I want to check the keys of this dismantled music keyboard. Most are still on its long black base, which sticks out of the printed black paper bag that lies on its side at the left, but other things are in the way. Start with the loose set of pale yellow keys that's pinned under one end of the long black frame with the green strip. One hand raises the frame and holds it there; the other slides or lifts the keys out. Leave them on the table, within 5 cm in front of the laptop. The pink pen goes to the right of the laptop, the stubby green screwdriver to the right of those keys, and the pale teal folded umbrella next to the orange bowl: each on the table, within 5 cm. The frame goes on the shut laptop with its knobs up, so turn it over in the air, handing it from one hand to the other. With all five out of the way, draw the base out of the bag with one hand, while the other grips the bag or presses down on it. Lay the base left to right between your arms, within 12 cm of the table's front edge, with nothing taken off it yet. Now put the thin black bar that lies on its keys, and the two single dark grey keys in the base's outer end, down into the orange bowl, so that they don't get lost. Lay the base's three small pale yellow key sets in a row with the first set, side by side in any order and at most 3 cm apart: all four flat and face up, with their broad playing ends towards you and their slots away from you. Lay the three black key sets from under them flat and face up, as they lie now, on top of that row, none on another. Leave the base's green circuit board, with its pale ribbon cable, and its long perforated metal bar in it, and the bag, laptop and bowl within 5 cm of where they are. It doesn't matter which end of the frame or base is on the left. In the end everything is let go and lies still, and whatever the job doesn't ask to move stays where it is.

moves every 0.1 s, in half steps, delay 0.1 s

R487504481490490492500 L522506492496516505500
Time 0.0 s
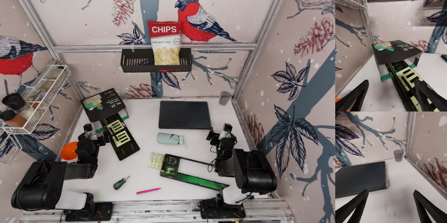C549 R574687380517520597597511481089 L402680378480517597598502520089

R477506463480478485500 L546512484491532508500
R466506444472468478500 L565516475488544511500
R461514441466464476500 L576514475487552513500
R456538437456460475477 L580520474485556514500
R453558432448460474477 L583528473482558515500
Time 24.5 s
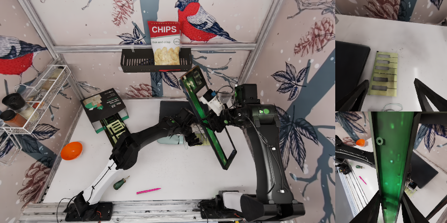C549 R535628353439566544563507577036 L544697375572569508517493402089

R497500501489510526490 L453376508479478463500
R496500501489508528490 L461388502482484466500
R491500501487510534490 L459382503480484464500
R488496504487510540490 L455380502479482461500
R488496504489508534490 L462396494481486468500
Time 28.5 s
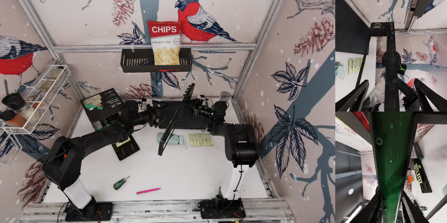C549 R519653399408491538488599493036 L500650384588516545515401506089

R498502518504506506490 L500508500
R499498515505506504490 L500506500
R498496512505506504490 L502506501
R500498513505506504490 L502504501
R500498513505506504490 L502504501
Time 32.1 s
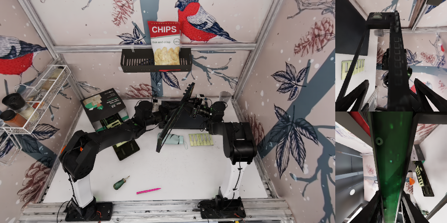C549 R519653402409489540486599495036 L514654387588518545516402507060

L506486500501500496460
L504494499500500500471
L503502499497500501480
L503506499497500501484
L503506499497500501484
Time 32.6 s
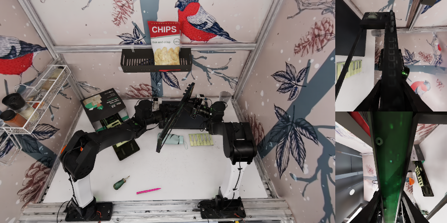C549 R519653402409489540486599495036 L514652387588515545515401505036

L503506499497500501484
L503506499
L503506499
L503506499
L503506499
L501506498
L501506498
L501506498
L501506498
L501506498
L501504498
L501504498
L500504500
L500504500
L501504498
L500504500
L501504498
R500500500502500501535 L501504498
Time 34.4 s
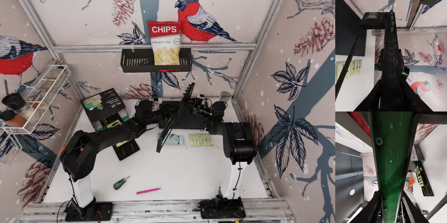C549 R519653402409489540486599494036 L515652387588516545515401505036

R500500500502500501535 L500504500
R500502500500500500524
R501508503 L497484501
R501508503 L497484501
R499508502 L497484501
R527512488498500499490 L497484501
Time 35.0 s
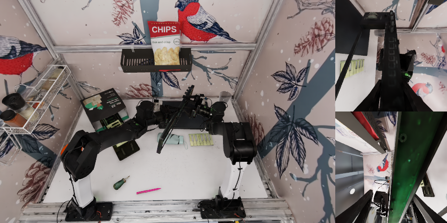C549 R519652401409488540485599496070 L515655387587519545517402508036

R553516473499500497490 L497484501
R575520460501498498494 L497486501
R564512467 L497486503
R546520452509494491500 L495492509512502502490
R524534434514490484500 L494498513521508507490
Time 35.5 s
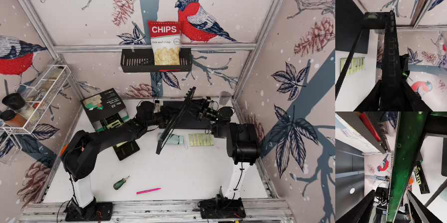C549 R529654397410487541486599500061 L516657385588520542518402509036

R514552420513488479500 L492498516527512507490
R504556419518486477500 L492498518533516509490
R493556420521484475500 L494492517537520510490
R485554423523484476500 L498484512539522509490
R475554424522482478469 L500476513540524507490
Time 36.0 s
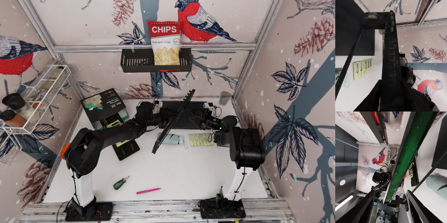C549 R528661380406493532498599516054 L513666388589525537528404498036

R468554426520482477469 L502470513542524508490
R458558423518480479484 L501468515542524506490
R452560423515480480500 L499470515542524508490
R453564425515480482500 L500476513540524507490
R451568427511482480500 L500478513540524507490
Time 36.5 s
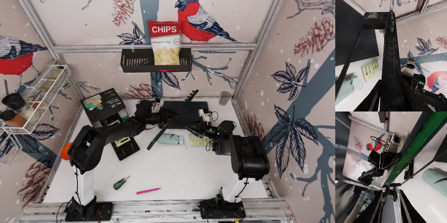C549 R520665367402499522506594534031 L512668390591527530533407482036

R469558447503486484500 L501474511534520505490
R467558449505488485500 L501474511534520505490
R465562446505488485500 L500476513536522506490
R453570432504484482500 L499478515538524506490
R452566429509482480500 L499484516539526509490
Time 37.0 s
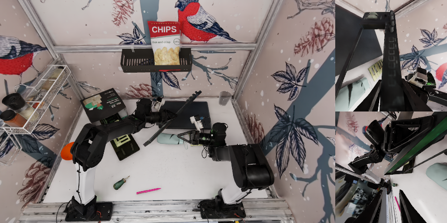C549 R510670355401505512510587548031 L511672392592530524537413467036

R454566430512482477500 L497490516541526510490
R463566439508484477500 L498486512537526508490
R467572436507484473500 L496490511539528509490
R465576434510482472500 L496492513542530512490
R477566444504484476500 L498486512537526508490
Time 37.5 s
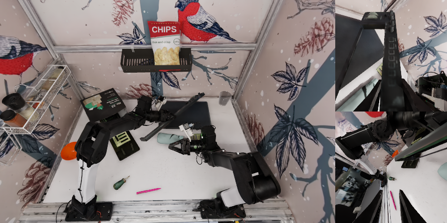C549 R499676343401516501513574566031 L510677395592536517540425447036

R477566444507482473500 L496492511537528508490
R475566441510482470500 L494498511539530511490
R467564434518476466500 L493502515544534513490
R467560436522474465500 L491506514546534515490
R474558445523476463500 L489510513546536515490
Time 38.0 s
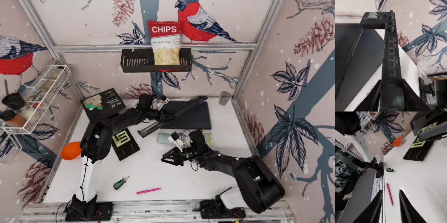C549 R491683332406532491513560579031 L508682399589543512538441429036

R478560446523476461500 L491510509543538516490
R484560448522476459500 L491512509543538516490
R485560451522474459500 L489514509541538516490
R489560452523474457500 L487516508541536516490
R492562453523474457500 L486516510540536518490
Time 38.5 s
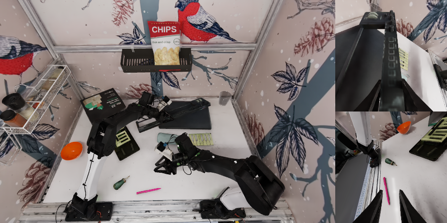C549 R484687324414549486508539592031 L507688402585552506529462412036

R495568452522476454500 L485518512540534518490
R499572453520476452500 L485518512540534520490
R501572454520476452500 L484524511540534520490
R501570458523476451500 L484528511538534519490
R506566462520478454500 L483536507529528514490
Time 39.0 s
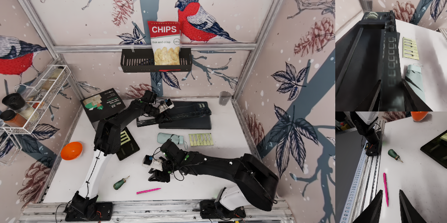C549 R477693315429569486496515599031 L505696405578563504514489402036

R513562468516482459500 L487536502520520509490
R518556477511488461500 L490532499513514504490
R522552480505490466500 L494524500510510501490
R522546484501492471500 L497514501507508498490
R521544482501492471500 L501510504506506496490
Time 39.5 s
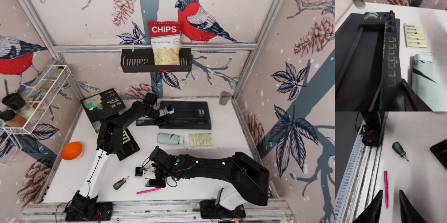C549 R475697312437577490490504599031 L503703405574567503508496400036

R520544477499492470500 L501510503504506495490
R517542474501490471500 L502512501502506494490
R518544477501490471500 L500514500501504496490
R520544477501490471500 L499516497
R520544479499490470500 L499518496
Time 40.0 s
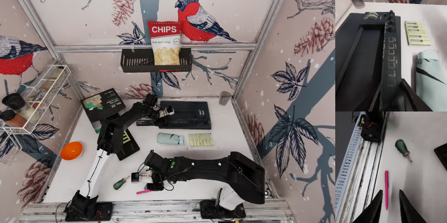C549 R473699310443582493485498599031 L504705406575566505507500400036

R523540482496494473500 L498514493495502496490
R527538488495496477500 L496512492494502498490
R529536489492498478500 L496510492492502497490
R530534487490498480500 L496508492492502499490
R530534487490498480500 L497508491492502499490
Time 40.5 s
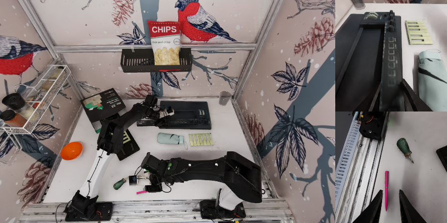C549 R473700309446584495483495598031 L504706407576565505506500400036

R528534486490496480500 L496508492492502499490
R525530487491496482500 L497506491494502500490
R520520490492498487500 L497504491494502500490
R513508492494498494500 L497504491494502500490
R504502495 L497504491494502500490
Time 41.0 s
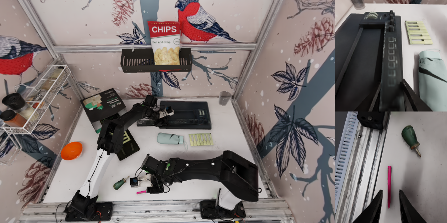C549 R476704308453588491482500598031 L504706407576565504506499400036

R499498496 L499504491
L498504493
L500504494
L501504496
L501504496
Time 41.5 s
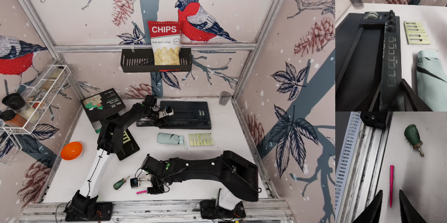C549 R476703307453588490481501598031 L504706406577564502505498400036

hold
L498504499
L498504499
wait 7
L500504500499498502539
L500504500499498502539
L499502502502498501526
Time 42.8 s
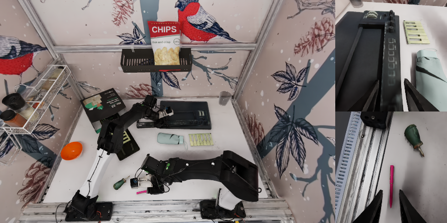C549 R476703307453588490481501598031 L503707405576565501505496400074

L500498506
L501494509
L501490509
L502464507
L500438506
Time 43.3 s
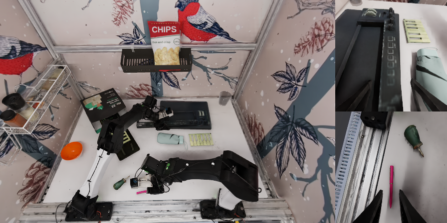C549 R476703307453588490481501598031 L503708405576565501505496400074

L501416484503502505500
L506396464506508508500
L507408435506514515515
L513416416509518516515
L513430410511520516508
